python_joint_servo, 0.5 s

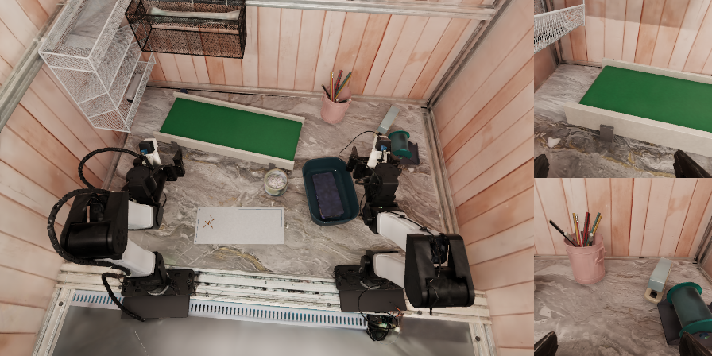R joints 0 67 13 41 9 1, 345 -329 152, 96 -15 -23, -15 -99 1, 93. L joints 3 89 14 63 6 -3, 375 305 118, 97 -6 -22, -5 -100 7, 93. Camera -151 0 942, 46 -2 -89, -3 -100 0
right.servo_j([0.002, 1.173, 0.229, 0.718, 0.150, 0.021])
right.gripper.move(0.093)
left.servo_j([0.048, 1.560, 0.252, 1.099, 0.113, -0.056])
left.gripper.move(0.093)

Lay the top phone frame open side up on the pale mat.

right.servo_j([0.162, 1.045, 0.555, -0.297, 0.206, 0.111])
